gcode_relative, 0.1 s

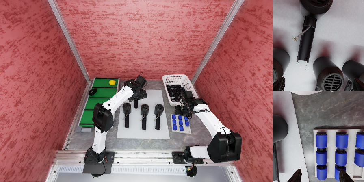R 279 -274 130, 24 4 -97, -14 -99 -8, 49. L 392 38 171, 34 -15 -93, 17 -96 22, 91. Camera -119 57 893, 63 0 -78, 0 -100 1

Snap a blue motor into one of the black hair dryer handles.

T1 G91 G1 X-7.5 Y3.4 Z-8.2 A-0.3 B6.0 C-0.2 S45.0
T2 G91 G1 X-3.3 Y-18.7 Z-9.2 A1.5 B0.8 C0.1 S90.8
